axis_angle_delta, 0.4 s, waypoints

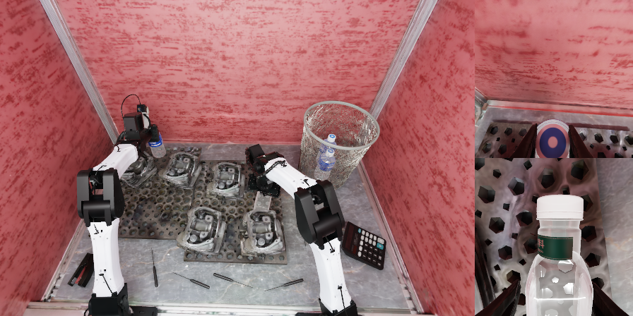R 436 -123 54, 24 -6 -97, -22 -98 1, 65. L 665 353 167, 89 6 -44, 7 -100 0, 29. Camera -134 -41 882, 67 2 -74, 3 -100 0

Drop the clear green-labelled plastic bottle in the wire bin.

right position: 0.0 -0.5 -0.6; rotation: -0.59 0.74 -0.31 0.8; gripper: 4.0
left position: 0.0 0.1 0.0; rotation: 0.47 -0.26 -0.84 0.2; gripper: 1.4
